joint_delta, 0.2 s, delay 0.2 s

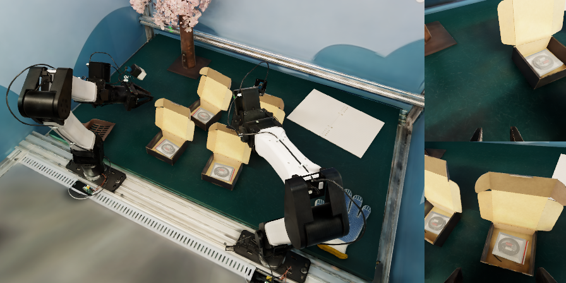R joints 43 69 49 -19 20 22, 298 -105 184, 77 24 -59, 24 -97 -9, 64. L joints 23 73 23 9 51 33, 307 294 92, 73 -53 -43, -58 -81 2, 24. Camera -366 -309 899, 57 29 -77, 45 -89 0

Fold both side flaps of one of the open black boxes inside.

R601556592429540569495 L539518582273608704486
